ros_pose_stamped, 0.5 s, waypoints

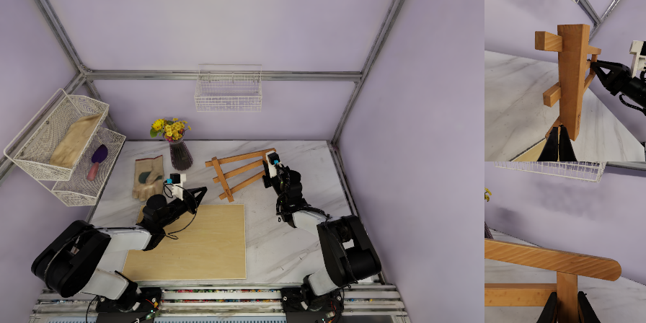R 434 -170 210, 94 32 -11, 34 -93 18, 19. L 328 72 178, 68 -72 -9, -58 -62 53, 0. Camera -120 -61 902, 63 -1 -78, -1 -100 1
right_pose: {position: {x: 0.4338, y: -0.1705, z: 0.2097}, orientation: {x: -0.720, y: -0.186, z: -0.667, w: 0.051}}
right_gripper: {position: 0.0188}
left_pose: {position: {x: 0.3276, y: 0.0718, z: 0.1779}, orientation: {x: 0.732, y: -0.095, z: 0.523, w: 0.427}}
left_gripper: {position: 0.0000}

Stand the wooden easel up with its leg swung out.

right_pose: {position: {x: 0.4338, y: -0.1705, z: 0.2097}, orientation: {x: -0.722, y: -0.187, z: -0.664, w: 0.051}}
right_gripper: {position: 0.0048}
left_pose: {position: {x: 0.3675, y: 0.0347, z: 0.1690}, orientation: {x: 0.734, y: -0.092, z: 0.524, w: 0.423}}
